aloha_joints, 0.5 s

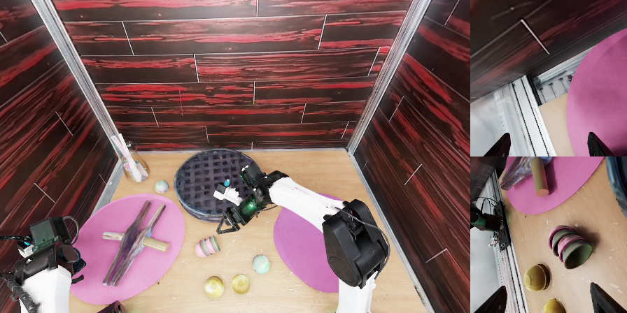R joints 33 109 84 -49 -49 -11, 265 28 136, -27 72 -63, 68 -32 -66, 76. L joints 35 47 44 -61 -32 -18, 98 481 160, 0 65 -76, 87 -37 -31, 69. Camera -75 -27 796, 70 3 -71, 2 -100 -3
[0.611, 0.827, 0.765, -1.063, -0.558, -0.322, 0.74, 0.583, 1.910, 1.468, -0.847, -0.853, -0.196, 0.81]

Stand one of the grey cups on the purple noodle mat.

[0.611, 0.827, 0.765, -1.063, -0.558, -0.322, 0.74, 0.536, 1.990, 1.215, -0.403, -1.050, -1.089, 0.81]
